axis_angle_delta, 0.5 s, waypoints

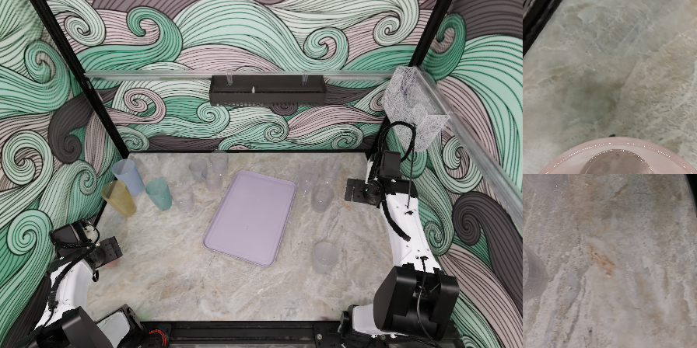R 360 -380 201, 56 -12 -82, -21 -98 1, 96. L 220 447 79, 48 28 -83, 52 -85 1, 73. Camera -129 -58 877, 65 0 -76, 0 -100 -1

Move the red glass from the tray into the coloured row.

right position: 0.0 0.0 0.0; rotation: -0.10 -0.99 0.01 0.1; gripper: 9.7
left position: 0.5 1.6 -1.1; rotation: 0.43 -0.28 0.86 3.9; gripper: 5.7
